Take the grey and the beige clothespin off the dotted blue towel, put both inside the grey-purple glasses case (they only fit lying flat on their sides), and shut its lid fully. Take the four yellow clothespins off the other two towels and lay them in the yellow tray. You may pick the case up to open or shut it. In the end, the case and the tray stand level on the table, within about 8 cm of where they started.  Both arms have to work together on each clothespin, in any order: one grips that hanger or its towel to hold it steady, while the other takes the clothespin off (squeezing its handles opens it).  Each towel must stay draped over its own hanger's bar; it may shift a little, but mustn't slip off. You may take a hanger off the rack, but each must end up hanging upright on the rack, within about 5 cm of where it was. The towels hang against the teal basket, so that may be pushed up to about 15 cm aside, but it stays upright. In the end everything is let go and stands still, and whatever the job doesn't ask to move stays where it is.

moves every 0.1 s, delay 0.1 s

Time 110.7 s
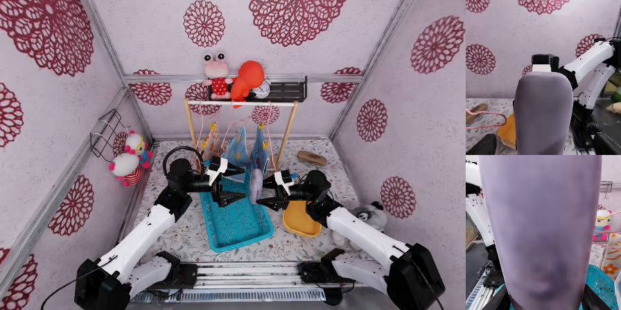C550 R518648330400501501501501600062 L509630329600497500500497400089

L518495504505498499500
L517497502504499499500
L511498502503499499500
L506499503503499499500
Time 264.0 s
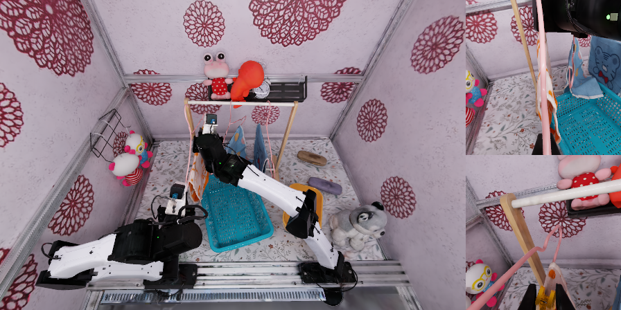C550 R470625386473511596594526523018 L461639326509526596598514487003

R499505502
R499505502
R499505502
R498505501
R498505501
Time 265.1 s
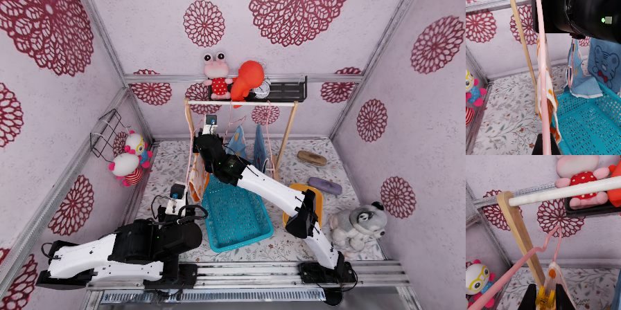C550 R470626386474511596594526522018 L461640326509526596598514487003

R498498499501496500500 L502499500500501495498
R497495498502493500500 L505499500499502491498
R499496497502493498500 L505499500499502487498
R504489495501493498500 L504499500499502486498
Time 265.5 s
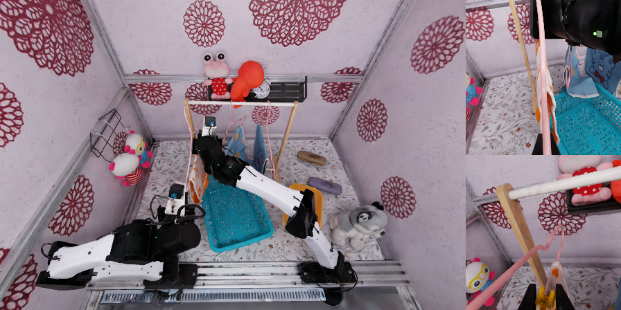C550 R469629387473511596594525523018 L461640325511527596598510485003

R508480495501494498500 L503497501500501486498
R509477494501495499500 L502496501501501486498
R509476493500496498500 L503497501501500489498
R511474493500496498500 L502498501501500492498
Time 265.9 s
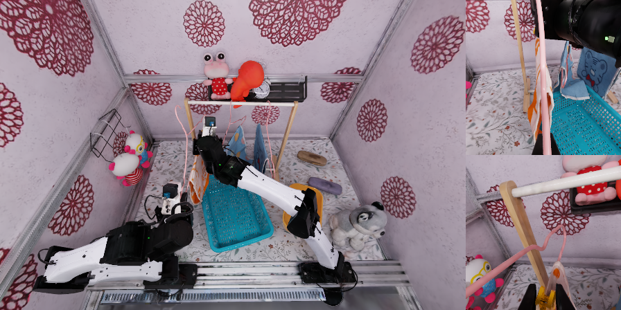C550 R469628387470512595594524526018 L460640325516527595599497484003

R513468492500497498500 L503498502501500495498
R514467493500497498500 L502499502501500496498
R514462493502498500500 L502501501
R513463494503498502500 L503501501
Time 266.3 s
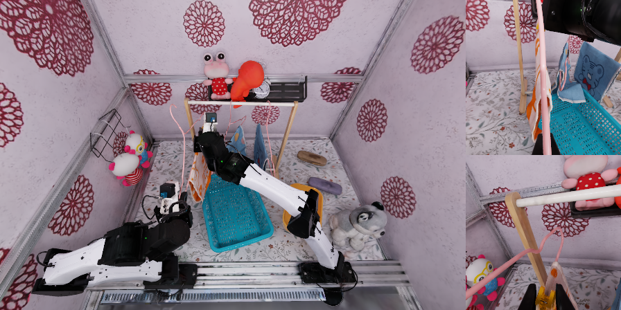C550 R471622385469512594593524527018 L460639325517525595599493485003

R509477496 L502501500
R506486498
R505490498
R505491499
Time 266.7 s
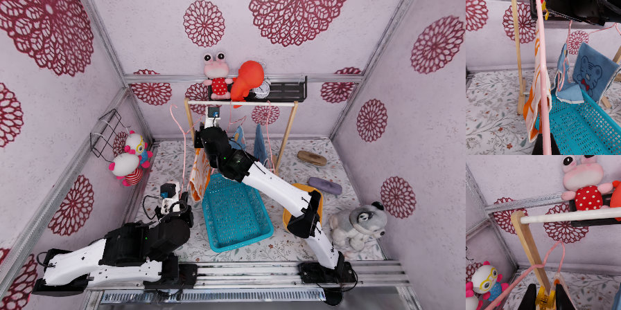C550 R472616384469509595592526528018 L461639326517525595598492484003

R504493499
R504494499
R504493499
R503492498
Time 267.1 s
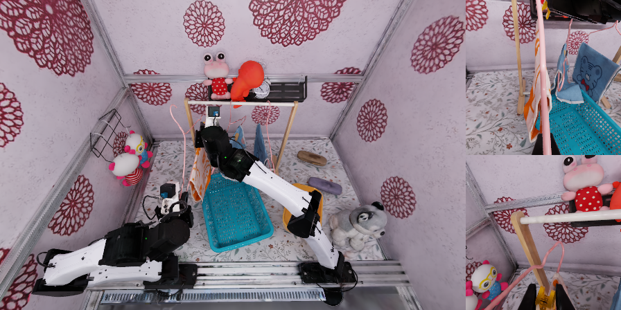C550 R472617385468510594593524528018 L461639326517525595598492484003

R503491498
R502493498
R502495498
R502496499
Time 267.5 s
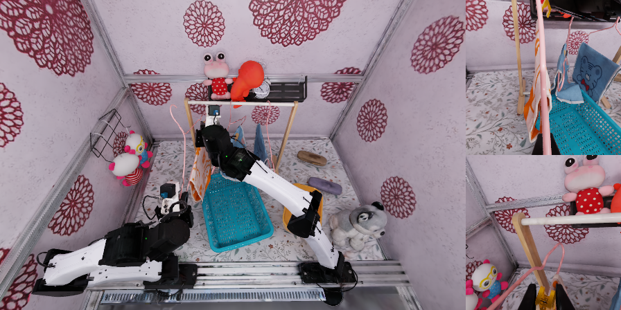C550 R473616385468510594593524529018 L461639326517525595598492484003

R502496499
R502496499
R502496499
R502496499
R502496499
R502497499
R502497499
R502498499
R500501500
R498504501
